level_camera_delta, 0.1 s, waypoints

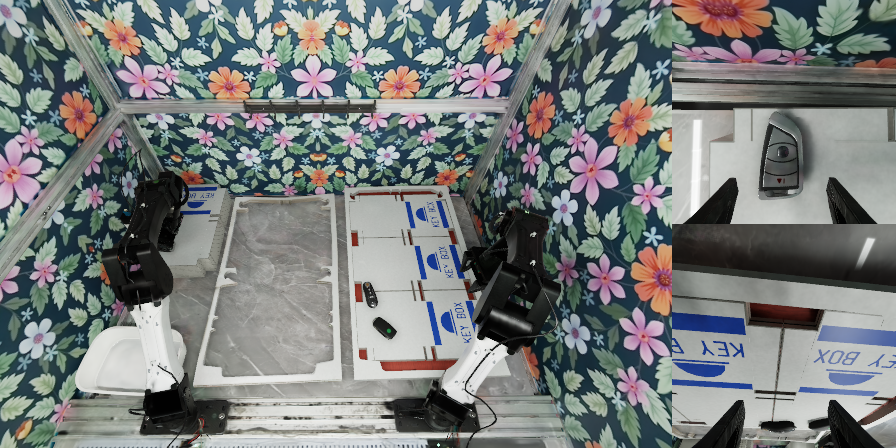R 366 784 418, -29 96 -1, 11 2 -99, 61. L -534 796 566, -46 89 0, -2 -1 100, 66. Camera 916, 0 79 62, 100 0 0

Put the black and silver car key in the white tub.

R500500500501499499499 L494518499498501503499
